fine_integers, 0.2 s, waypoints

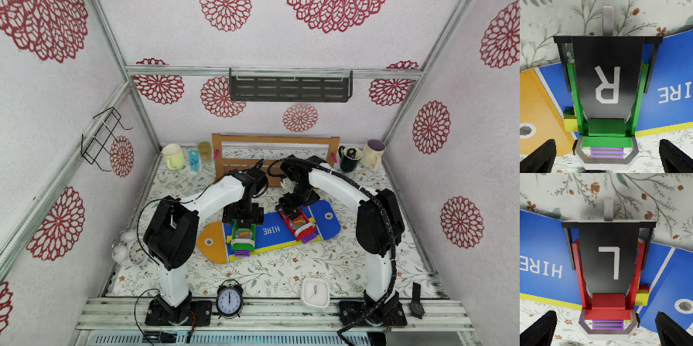R 333 -87 104, 4 2 -100, 48 -88 0, 90. L 275 110 96, 0 1 -100, -4 -100 -1, 93. Camera -140 60 876, 64 -1 -77, 0 -100 1
33281,-8705,10423,-30389,-7704,-652,9026,27489,11044,9607,-31262,554,26,9308

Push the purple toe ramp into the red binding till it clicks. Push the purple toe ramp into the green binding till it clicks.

32774,-9038,9688,-30404,-7990,102,9182,27489,11044,9607,-31262,554,26,9380
